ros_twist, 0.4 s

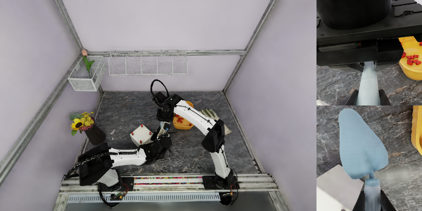R 334 27 157, 19 15 -97, -15 -97 -18, 19. L 275 36 164, 97 -11 -24, -18 -93 -31, 23. Camera -124 60 877, 63 -1 -78, -2 -100 0

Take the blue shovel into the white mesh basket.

right_twist: {linear: {x: 0.000, y: 0.000, z: 0.000}, angular: {x: 0.00, y: 0.00, z: 0.00}}
right_gripper: {position: 0.011}
left_twist: {linear: {x: 0.000, y: 0.000, z: 0.000}, angular: {x: 0.00, y: 0.00, z: 0.00}}
left_gripper: {position: 0.000}
